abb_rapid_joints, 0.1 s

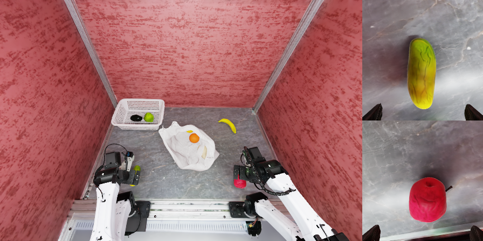R joints 14 46 39 -70 5 24, 140 -286 111, 22 -4 -97, -19 -98 -1, 91. L joints 15 37 32 -64 9 21, 143 316 100, 36 -5 -93, -13 -99 1, 84. Camera -125 56 883, 64 -1 -77, 0 -100 1
T_ROB_R: MoveAbsJ [13.7,46.3,38.7,-70.2,4.6,23.8], vmax, fine, tool0;
T_ROB_R: g_MoveTo 90.8;
T_ROB_L: MoveAbsJ [14.9,37.5,31.8,-64.4,8.8,20.5], vmax, fine, tool0;
T_ROB_L: g_MoveTo 84.4;

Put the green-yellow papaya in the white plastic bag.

T_ROB_R: MoveAbsJ [15.0,47.1,39.5,-73.2,4.1,25.1], vmax, fine, tool0;
T_ROB_L: MoveAbsJ [16.2,37.0,33.2,-67.8,8.5,22.6], vmax, fine, tool0;
T_ROB_L: g_MoveTo 84.1;
